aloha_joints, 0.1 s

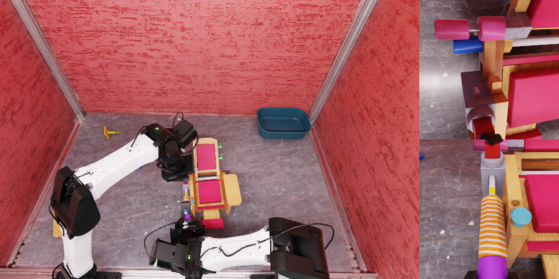R joints 84 96 52 -25 57 66, 179 1 98, 86 10 -49, 12 -99 1, 20. L joints -40 112 104 -71 10 -49, 296 15 147, 3 -25 -97, 13 -96 25, 0. Camera -117 -55 872, 63 -1 -78, 1 -100 2
[-0.699, 1.957, 1.813, -1.237, 0.168, -0.852, 0.00, 1.466, 1.674, 0.912, -0.439, 1.000, 1.145, 0.22]

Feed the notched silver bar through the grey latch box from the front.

[-0.699, 1.957, 1.813, -1.237, 0.168, -0.852, 0.00, 1.444, 1.685, 0.929, -0.430, 0.987, 1.126, 0.09]
